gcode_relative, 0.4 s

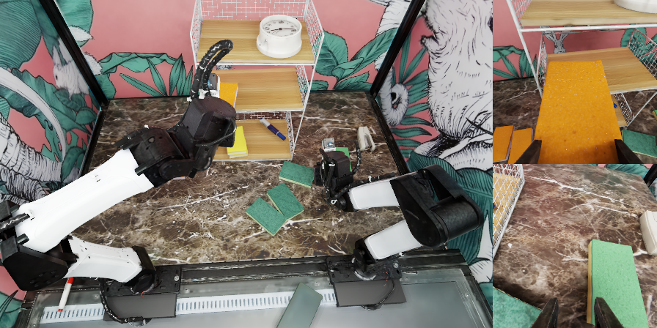R 329 -264 64, 83 -15 -53, -5 -98 20, 33. L 273 76 369, 91 -17 -38, -18 -98 1, 54. Camera -190 38 838, 57 -4 -82, -6 -100 0

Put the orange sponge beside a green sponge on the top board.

T1 G91 G1 X-4.0 Y-33.0 Z-3.0 A4.5 B-0.2 C-3.0 S33.9
T2 G91 G1 X6.9 Y-2.7 Z40.0 A0.1 B0.2 C-1.2 S13.3
